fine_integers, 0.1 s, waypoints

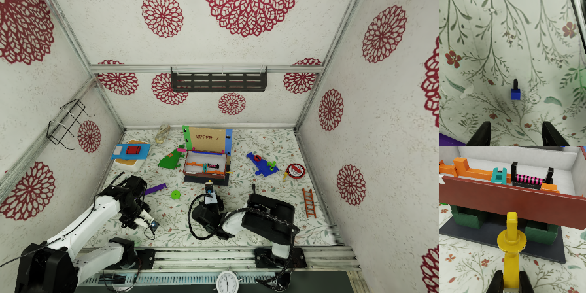R 262 -22 76, 95 8 -30, 9 -99 4, 12. L 140 276 65, 0 1 -100, -87 49 0, 46. Camera -130 -64 879, 64 0 -77, -1 -100 0
26169,-2220,7602,-25088,-1549,-18426,1230,13966,27565,6539,-15835,27053,66,4599

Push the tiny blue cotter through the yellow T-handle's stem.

26122,-2193,7639,-24992,-1583,-18338,27,14046,27648,3753,-15873,27020,-13,4570
